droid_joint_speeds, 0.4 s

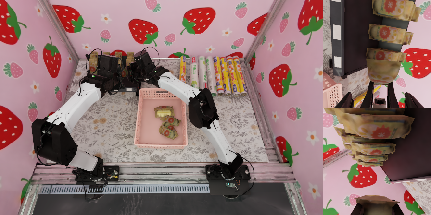R joints 45 139 128 -19 -9 110, 473 180 190, 52 70 -49, -60 -10 -79, 31. L joints -18 85 74 -31 -15 -109, 413 214 228, 75 2 -66, 65 12 75, 63. Camera -167 -3 889, 51 1 -86, -1 -100 -1

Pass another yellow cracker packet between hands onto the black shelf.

[0.01, 0.00, 0.00, 0.00, 0.01, 0.00, 0.69, 0.01, 0.03, -0.05, 0.13, -0.06, 0.02, 0.32]
